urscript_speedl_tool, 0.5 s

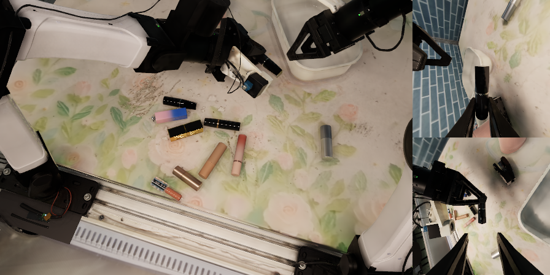R 172 514 400, -60 80 5, 66 46 59, 50. L 98 569 432, 79 55 29, -43 82 -38, 20. Camera 694, 0 91 40, 100 0 0

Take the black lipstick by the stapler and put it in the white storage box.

speedl(in_tool([0.000, -0.002, 0.001, 0.02, 0.00, 0.00]), a=5) # right
rq_move(120) # right
speedl(in_tool([0.000, 0.002, 0.001, -0.01, 0.00, 0.00]), a=5) # left
rq_move(255) # left
